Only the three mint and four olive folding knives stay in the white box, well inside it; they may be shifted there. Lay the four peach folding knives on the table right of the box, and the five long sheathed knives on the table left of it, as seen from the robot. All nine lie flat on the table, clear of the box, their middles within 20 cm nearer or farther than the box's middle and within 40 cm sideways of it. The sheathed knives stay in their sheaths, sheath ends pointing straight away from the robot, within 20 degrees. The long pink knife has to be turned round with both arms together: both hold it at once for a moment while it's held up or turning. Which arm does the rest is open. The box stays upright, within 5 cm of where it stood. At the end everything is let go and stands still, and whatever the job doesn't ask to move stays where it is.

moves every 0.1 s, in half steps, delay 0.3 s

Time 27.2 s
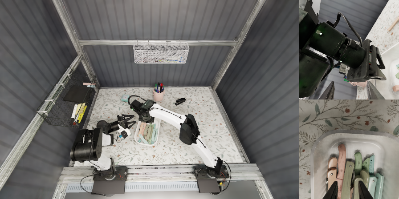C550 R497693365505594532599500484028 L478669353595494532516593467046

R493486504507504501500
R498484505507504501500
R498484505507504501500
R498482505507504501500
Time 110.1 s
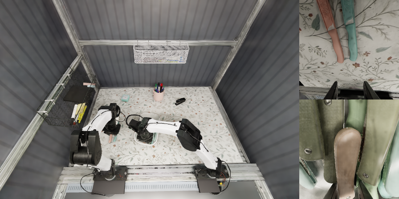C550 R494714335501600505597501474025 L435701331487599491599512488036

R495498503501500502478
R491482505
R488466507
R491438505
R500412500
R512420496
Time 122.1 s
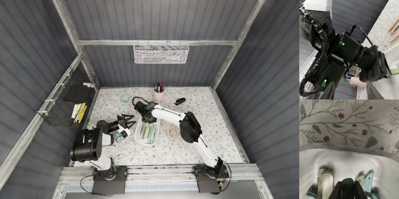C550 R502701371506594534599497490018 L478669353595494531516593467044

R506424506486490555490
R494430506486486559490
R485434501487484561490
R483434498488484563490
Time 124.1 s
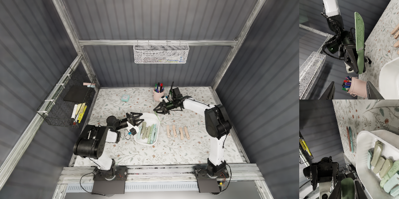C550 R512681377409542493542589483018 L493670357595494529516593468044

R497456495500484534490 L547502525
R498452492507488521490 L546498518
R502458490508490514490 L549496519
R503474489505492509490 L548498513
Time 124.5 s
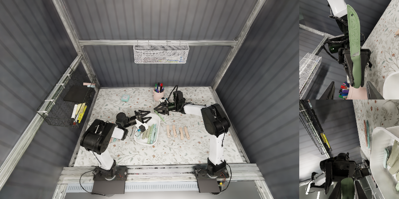C550 R511681377402517488520595474018 L504672363595495531515593467044

R503480489504494507490 L539500509
R502486492503496505490 L532500505
R502488495 L523500501
R501490497 L521500500
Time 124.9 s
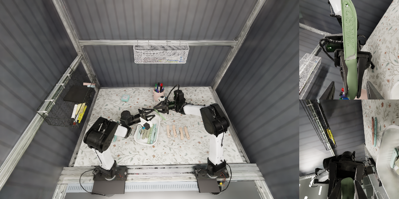C550 R511677377402511485515596477018 L510671366595495532516593467044

R502492499 L522498499
R502494499 L527498499
R500494500 L529498498
R500494500 L525498500
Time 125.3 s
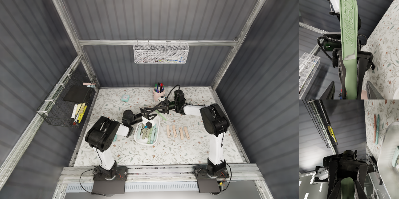C550 R511676377402509483513596477018 L513672368594496533516593467044

R500494500 L519498497
R500494500 L515498494
R500496500 L511498492502504499460
L511498492502504499460
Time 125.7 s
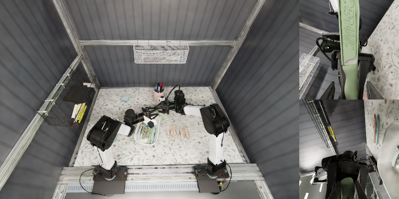C550 R511676377402509483513596477018 L515671369594496533516593467044

L511498492502504499477
L512500489500504500483
L510500490502504499483
L510500490502504499483
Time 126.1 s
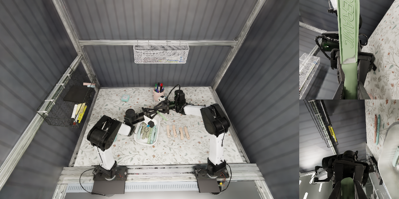C550 R511676376402509484513597478018 L516671369594495534516593467018

L507500492
R496498502 L505498493
R497498504 L505498493
R497498504 L505498493
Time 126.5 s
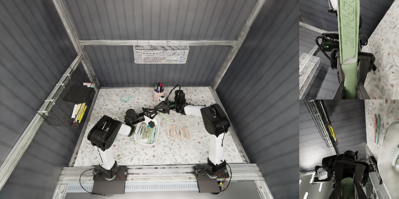C550 R512676376402509483513597478018 L516671369594495534517593467018

R497498504 L503498494
R497498504 L503498494
R497498504 L503498494
R497498504 L503498494
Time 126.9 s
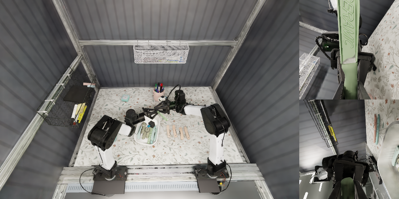C550 R512676376402509483513597478018 L516671369594495535517593467018

R497498504 L503498494
R497498504 L503498494
R497498504 L503498494
R497498504 L503498494
R499498503 L502498495
R499498503 L502498495
R499498503 L502498495
L502498495
R499498503 L502498495
R499498503 L502498495
R499498503502500499523 L502498495
R499498503502500499523 L502498495
R499498503502500499519 L503500496
R502504492 L484502520498490501490
R504508486498494501500 L474502532498484501490
R502506487501494502500 L478502530496484502490
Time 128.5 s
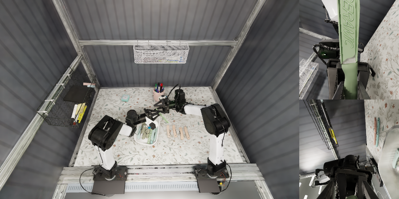C550 R511675378401510486513597478039 L520671365596495527514593467018

R528504492501494502500 L463504515496488502490
R553502497501494502500 L450504500496492500490
R571500501 L441502486486484499490
R584496509 L442494481478478496490
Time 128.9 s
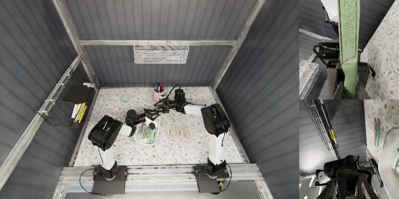C550 R511675378402511486513597478039 L518671366596495529515593468018

R589498498502498495500 L453486480474476494490
R590502482505498488500 L454492490469472494490
R585510464503498485500 L459504499468474495490
R594526450500498479500 L457512500464472496490
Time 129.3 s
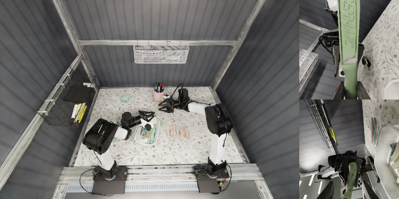C550 R521675380402512486514597479039 L509673364593498537517591463018

R602534448498500476500 L457514500461472496490
R595538454496502475500 L458514498464474496490
R591542454495502473500 L457516496464472496490
R587540456495500473500 L457520496461472496490
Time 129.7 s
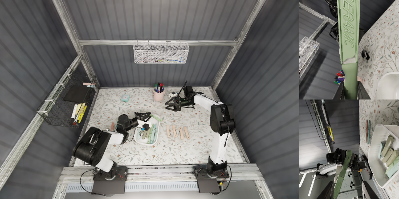C550 R533672379402519489520597488039 L503672362587501549524586455018

R582532458496500475500 L459522495462474497490
R587524458498500476500 L456522494461472496490
R587520456500502475500 L453526493461472496490
R581516457499502478500 L457528491461474496490
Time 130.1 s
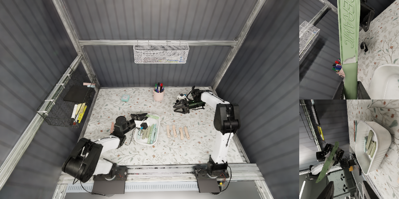C550 R548675376405531492532594491039 L496672361581507559531580448018

R584518458498502476500 L455528492461472496490
R585520459498502476500 L456528490460472497490
R582522458495502478500 L456526490462474497490
R554518465492500486500 L450524488460470497490
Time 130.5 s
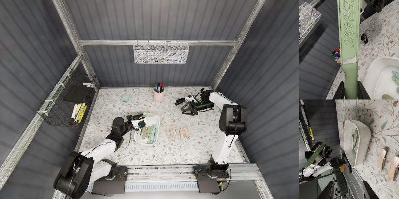C550 R561676372410542497543590495039 L489673360572514568540572443018

R525514471489498492500 L446520488457466496490
R506510474487496498500 L442512488456464494490
R500508475487498500500 L440504489455462492490
R499506478486498503500 L436508486453460493490
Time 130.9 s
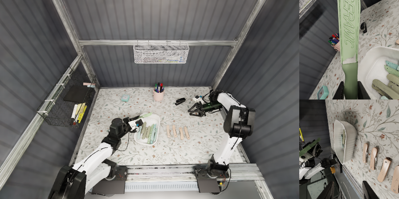C550 R573677370415552502552585498039 L482677357563525573548561438018

R498504479486500503500 L438514481452460494490
R499504485488500502500 L439516478452460494490
R499504489489500501500 L438514477453460493490
R500502496 L440514477453460493490
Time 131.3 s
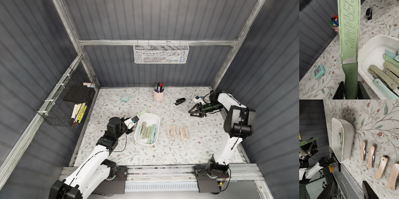C550 R573678369415553500553585498039 L473677355550539578561548437018

L442512476456460494490
R501504502 L449512477456460494490
R501504502 L451516476458460493490
R502504504 L454520477456460494490
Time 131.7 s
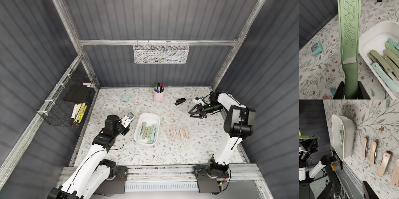C550 R573678367415552498552585495039 L463680352535555576574534441018

R502504504 L456524476456460494490
R500504504 L456526478458460493490
R499504503 L454532477460460492490
L458542477460460494490
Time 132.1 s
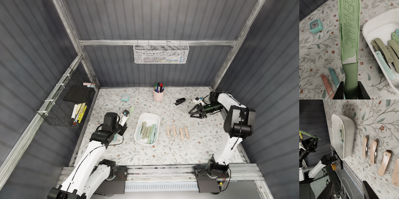C550 R573678367415552497552585494039 L456683348523569568584521451018

L465542478460460494490
L475546484462460493490
L479548486463460495490
L482552487463458495490
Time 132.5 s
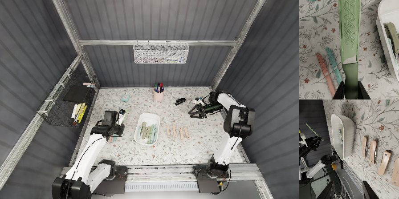C550 R573679367415552497552585493039 L450690344512583554593510464018

L483552489464458496490
L482560492466460496490
L485566492469462496490
L489574497478470498490
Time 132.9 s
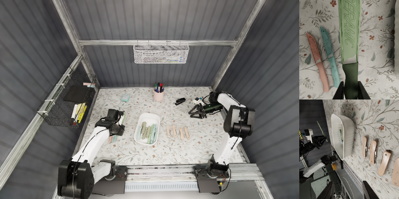C550 R573679367415552497552585493039 L447700340506593536598502480018

L496580500487478498490
L497560499495484498490
L496546502497490499490
L498534508503492501490
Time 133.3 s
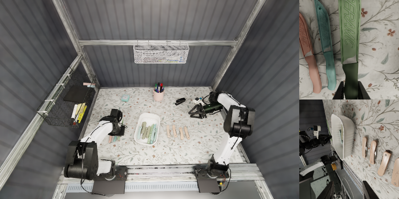C550 R573679367415552497552585494039 L446712338502598521600498495018

L498526505503494501519
L498518496498496501519
L498506496498496501516
L497504495
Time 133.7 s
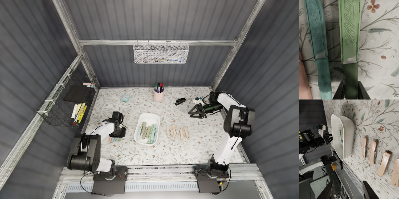C550 R573679367415552497552585494039 L446719339502598520600498499019

L497506490
L497506490494498501500
L497486490
L497470490
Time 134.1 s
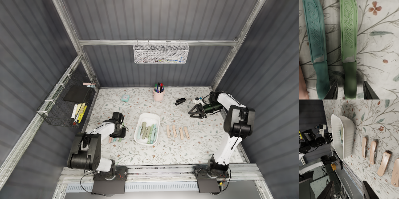C550 R573679367415552497552585494039 L446720339502598522600498500035

L497456495
L499448503
L499452503
L499460498
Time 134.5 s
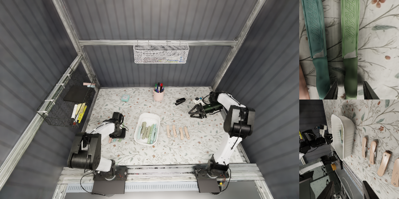C550 R573679367415552497552585494039 L446720338502598518600498501035

L498466496
L499466498
L498466501
L499464503
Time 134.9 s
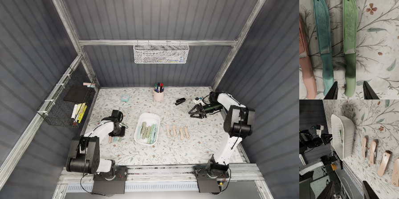C550 R573679367415552497552585494039 L446715338502598519600498501035

L499468503
L499474503
L499480503
L500482504
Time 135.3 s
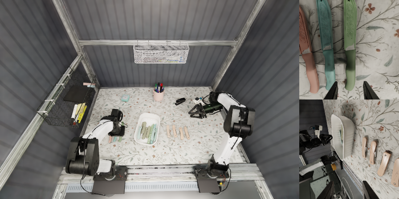C550 R573679367415552497552585494039 L445712338502598518600498501035

L501482506
L501482506
L499484507
L499490503
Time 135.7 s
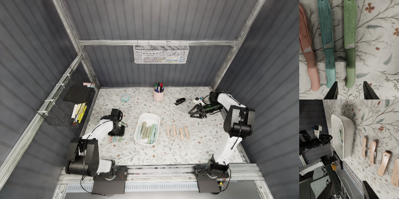C550 R573679367415552497552585494039 L445711337502599517600498501035

hold
hold
hold
L512460505501502497500
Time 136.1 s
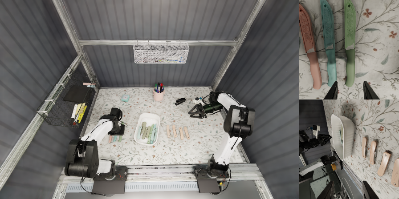C550 R573679367415552497552585494039 L445709338502598519600498501035

L524418507502504495500
L550412514504508491490
L571434510502510487490
L580470496493510488495
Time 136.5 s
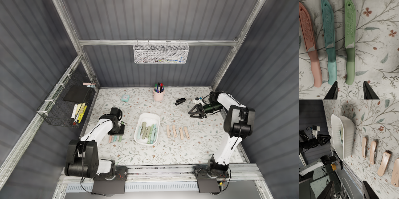C550 R573679367415552497552585494039 L445706339502598519600498501035

L582494497489508488500
L588506508492508489500
L591512513493506488500
L595512517497506486500
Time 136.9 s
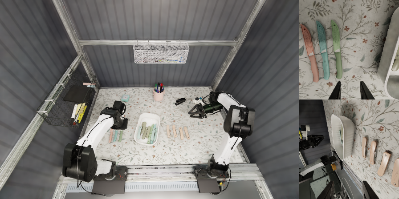C550 R573679367415552497552585494039 L455694343507597525600494495026

L597508525500506487500
L597506530501506486500
L600508530503506485500
L597510530503506485500
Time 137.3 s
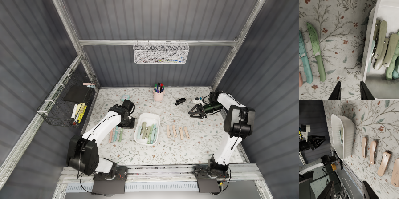C550 R573679367415552497552585494039 L467694344511597521599490491026

L594510527501506486500
L573510522501504488500
L562514519502504490500
L555516514500502491500
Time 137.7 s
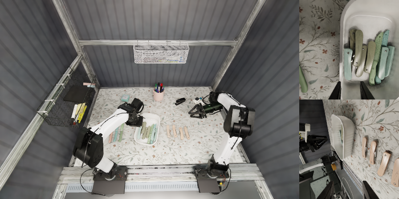C550 R573679367415552497552585494039 L481695348517596522598486486026

L555520514500504491500
L552518513501504493500
L544516510501504493500
L540514508499504494500
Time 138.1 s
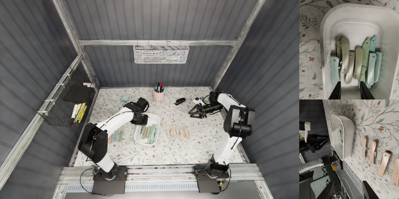C550 R573679367415552497552585494039 L489696351520595522597483485026

L537514510499504494500
L536516508499504494500
L535516506500504496500
L534516504500504496500
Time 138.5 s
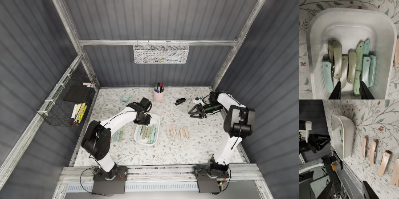C550 R573679367415552497552585494039 L493697352522595523597481484026

L530514505500504496500
L524512503
L520512503
L519512501
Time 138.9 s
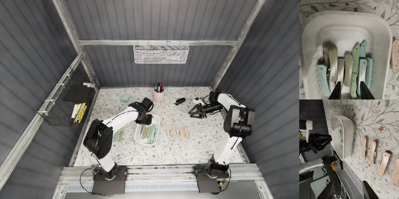C550 R573679367415552497552585494039 L496698353523595523597480484026

L519512501
L519512501
L516510500
L512504501
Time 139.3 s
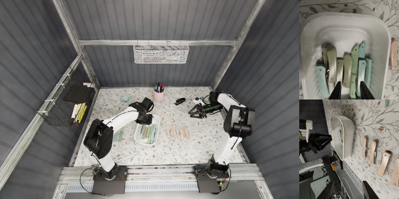C550 R573679367415552497552585494039 L496698353524594523597480484026

L505500502
hold
hold
hold
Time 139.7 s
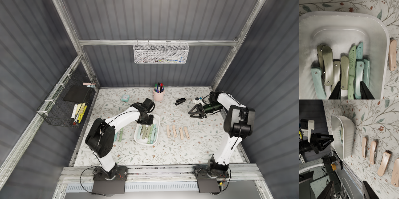C550 R573679367415552497552585494039 L498699353525594522596479483026

hold
L505516504
L510530510
L516542514498502501500
L516546514
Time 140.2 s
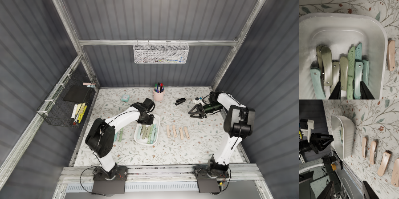C550 R573679367415552497552585494039 L499699354525594522596478482026

L519558515
L520564516
L518564513
L512564505
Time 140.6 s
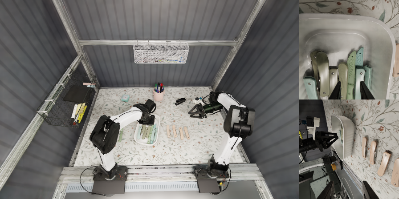C550 R573679367415552497552585494039 L501706356525595521596479482026

L508556502
L504540500
L503534501
L502532499
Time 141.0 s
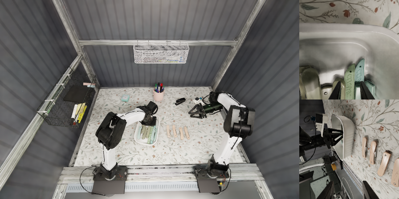C550 R573679367415552497552585494039 L504714359525594521596478482026

L499532498
L494526497
L491516496
L490512490
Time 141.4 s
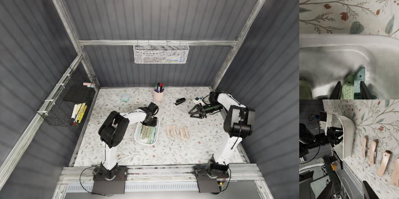C550 R573679367415552497552585494039 L506718360526594522596478481026

L491512482
L490512476
L489512474
L490508476
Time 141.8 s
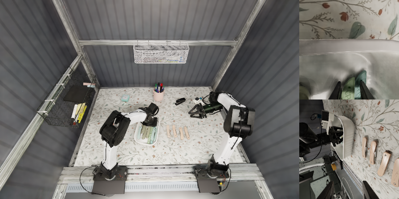C550 R573679367415552497552585494039 L506720361526594522596478481026

L490508478
L490508476
L488508477
L488508477
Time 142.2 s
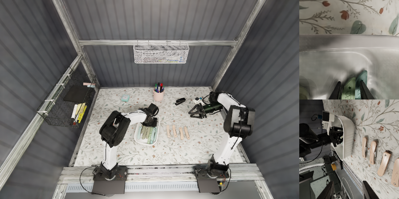C550 R573679367415552497552585494039 L506720360526594523596478482026

L489508479496502505500
L490508481494502506500
L490508485494500506500
L489508488495500503500
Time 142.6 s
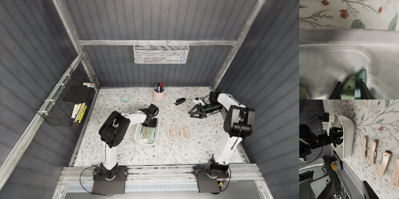C550 R573679367415552497552585494039 L506720360527593524596477481026

L492508489
L493506490
L494506494
L494506494
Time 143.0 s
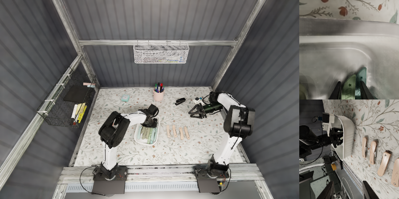C550 R573679367415552497552585494039 L506720359527593524596477481026

L494506494
L495506496
L495506496496500502474
L495506496496500502474
L496506497497500504482
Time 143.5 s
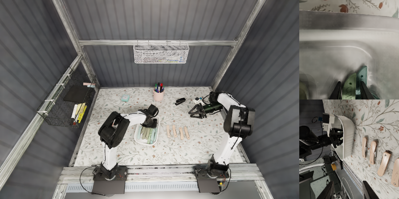C550 R573679367415552497552585494039 L506720358527593524596477481026

L493506499499500503482
L493506499499500503482
L498494510
L504484520
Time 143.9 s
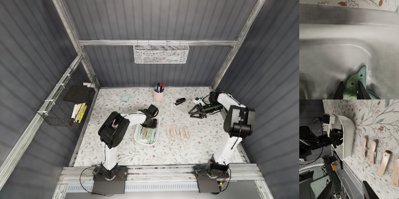C550 R573679367415552497552585494039 L506720358527594522595477481019

L506456524
L511426528
L512390530509500495490
L512364532512502493490
L480354535517498493490
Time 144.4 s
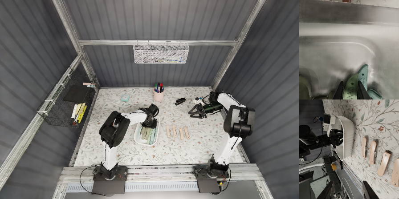C550 R573679367415552497552585494039 L504719356523596517596480482019

L448356539520494494490
L422392537520492496490
L414428539520490499490
L419454539521492500490
